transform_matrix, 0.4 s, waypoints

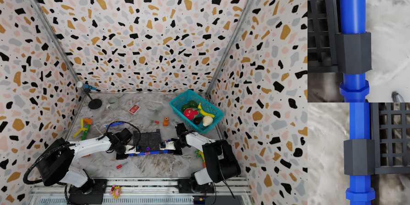R 197 -167 19, -4 48 -87, 100 8 -1, 16. L 172 109 24, 0 -20 -98, -100 -7 1, 15. Camera -114 -55 889, 64 -1 -76, 0 -100 1
right matrix: -0.066 0.997 -0.043 0.197 0.871 0.079 0.485 -0.167 0.486 -0.005 -0.874 0.019; gripper: 0.016
left matrix: 0.068 -0.998 0.004 0.172 -0.978 -0.067 -0.199 0.109 0.199 0.009 -0.980 0.024; gripper: 0.015

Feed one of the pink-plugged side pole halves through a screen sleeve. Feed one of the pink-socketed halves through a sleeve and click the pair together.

right matrix: -0.067 0.997 -0.041 0.197 0.867 0.079 0.491 -0.155 0.493 -0.003 -0.870 0.019; gripper: 0.000
left matrix: 0.075 -0.997 0.011 0.176 -0.973 -0.076 -0.216 0.095 0.217 0.005 -0.976 0.026; gripper: 0.000
